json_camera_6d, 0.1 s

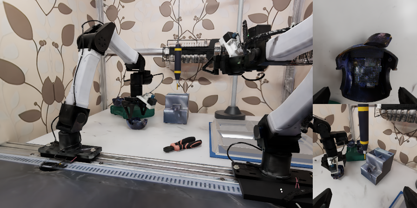R 226 -138 737, -53 -2 85, 85 -8 53, 97. L -96 50 924, -1 98 18, -61 13 -78, 88. Camera 287, 0 -98 -18
{"right": {"position": [0.226, -0.138, 0.737], "rotation": [-0.055, -0.997, -0.056, 0.846, -0.076, 0.528], "gripper": 0.097}, "left": {"position": [-0.096, 0.050, 0.924], "rotation": [0.789, 0.115, -0.603, -0.614, 0.134, -0.778], "gripper": 0.088}}

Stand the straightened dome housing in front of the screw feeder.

{"right": {"position": [0.225, -0.138, 0.737], "rotation": [-0.055, -0.997, -0.055, 0.846, -0.076, 0.528], "gripper": 0.097}, "left": {"position": [-0.104, 0.034, 0.933], "rotation": [0.780, 0.009, -0.626, -0.619, 0.156, -0.770], "gripper": 0.097}}
